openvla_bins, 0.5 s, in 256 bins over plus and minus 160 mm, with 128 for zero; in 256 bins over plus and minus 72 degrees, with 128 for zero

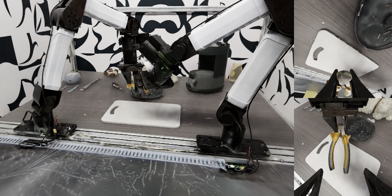R 5 -37 773, -32 35 88, 90 -19 40, 88. L -61 -59 893, 8 97 25, 89 -18 41, 24. Camera 393, 0 -92 -39

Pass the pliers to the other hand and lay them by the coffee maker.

124 129 134 128 128 128 239 128 128 128 128 128 128 2
